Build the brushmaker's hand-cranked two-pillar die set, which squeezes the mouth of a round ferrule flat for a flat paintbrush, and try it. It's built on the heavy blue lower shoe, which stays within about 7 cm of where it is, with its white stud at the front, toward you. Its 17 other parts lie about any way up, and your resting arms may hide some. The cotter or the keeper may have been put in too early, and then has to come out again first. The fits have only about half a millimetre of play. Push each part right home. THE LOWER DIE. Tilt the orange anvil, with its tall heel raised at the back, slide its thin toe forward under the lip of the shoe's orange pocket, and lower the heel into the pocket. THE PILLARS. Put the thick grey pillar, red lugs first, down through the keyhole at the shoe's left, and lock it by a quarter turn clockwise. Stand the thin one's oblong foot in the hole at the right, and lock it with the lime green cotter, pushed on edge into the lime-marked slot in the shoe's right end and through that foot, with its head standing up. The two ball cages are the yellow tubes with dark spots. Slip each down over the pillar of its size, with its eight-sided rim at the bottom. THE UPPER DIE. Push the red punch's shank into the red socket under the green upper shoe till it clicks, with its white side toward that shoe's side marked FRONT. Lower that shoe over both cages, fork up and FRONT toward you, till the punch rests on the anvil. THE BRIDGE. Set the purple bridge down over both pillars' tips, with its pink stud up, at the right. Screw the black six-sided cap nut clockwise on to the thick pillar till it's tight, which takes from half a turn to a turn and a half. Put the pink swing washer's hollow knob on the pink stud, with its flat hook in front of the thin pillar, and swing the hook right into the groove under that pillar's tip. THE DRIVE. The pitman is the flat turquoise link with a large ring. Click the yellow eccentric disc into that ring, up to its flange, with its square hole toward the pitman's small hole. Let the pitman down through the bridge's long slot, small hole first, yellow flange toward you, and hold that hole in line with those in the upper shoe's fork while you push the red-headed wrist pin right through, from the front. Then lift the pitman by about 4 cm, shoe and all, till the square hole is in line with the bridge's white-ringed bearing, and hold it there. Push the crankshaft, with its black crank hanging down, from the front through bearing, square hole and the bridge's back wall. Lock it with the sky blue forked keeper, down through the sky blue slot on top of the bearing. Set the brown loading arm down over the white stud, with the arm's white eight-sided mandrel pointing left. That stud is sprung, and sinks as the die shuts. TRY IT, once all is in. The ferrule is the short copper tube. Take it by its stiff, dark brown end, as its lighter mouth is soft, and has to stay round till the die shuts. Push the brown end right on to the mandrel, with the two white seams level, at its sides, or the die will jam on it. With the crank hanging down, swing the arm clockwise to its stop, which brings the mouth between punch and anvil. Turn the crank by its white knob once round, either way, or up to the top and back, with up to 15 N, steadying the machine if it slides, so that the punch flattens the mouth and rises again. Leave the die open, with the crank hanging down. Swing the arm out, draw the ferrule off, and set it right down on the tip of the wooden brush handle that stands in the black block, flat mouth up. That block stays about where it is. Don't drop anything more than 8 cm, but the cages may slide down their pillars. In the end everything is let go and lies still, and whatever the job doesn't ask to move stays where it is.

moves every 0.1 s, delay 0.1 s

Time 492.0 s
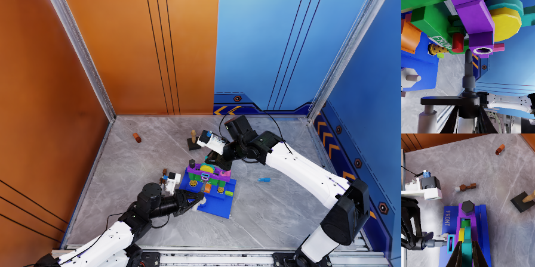C549 R504663355432570519528501596009 L499682329590527535529404499023

L503490516506498498490
L502490516506499498490
L503490516506499498490
L503490516506499497490
L503491516506498498490
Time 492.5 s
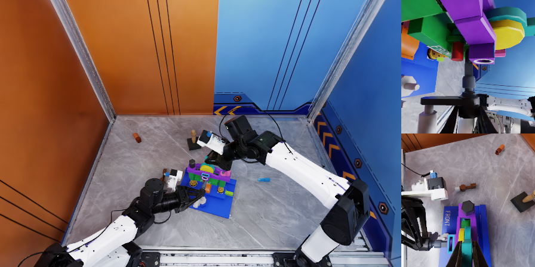C549 R505663355432570520528501596009 L500682332590527534529404500023

L502491517506497498490
L501491515506497498490
L500490512506497498490
L499490510506497498490
L499490510506497498490
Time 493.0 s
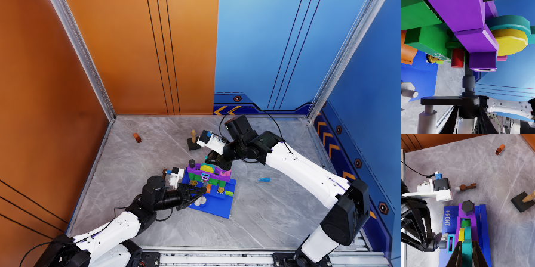C549 R505663355432570519528501596009 L501683335590527534529404500023

L499490510506497498490
L499490510506497498490
L499490509506497498490
L499490509506497498490
L499490508506497498490
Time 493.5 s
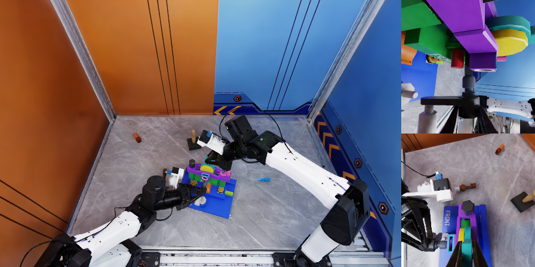C549 R505663355432570520529501596009 L501683335590527533529404500023

L499490508505497499490
L499490507505497499490
L499490507505497499490
L497489503505497498490
L495488500505496498490
L494486499505496497490
L494485498506496497490
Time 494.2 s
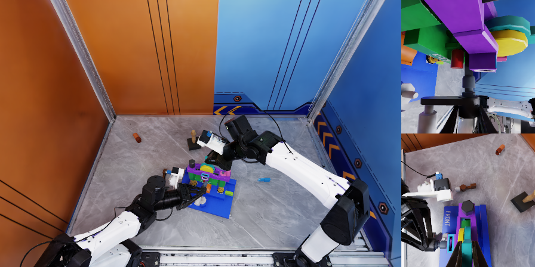C549 R505663355432570519528501596009 L501683335590527534529404499023

L495484502507496496490
L496483505508496496490
L497483507508496495490
L498483508508496495490
L499482508508496495490
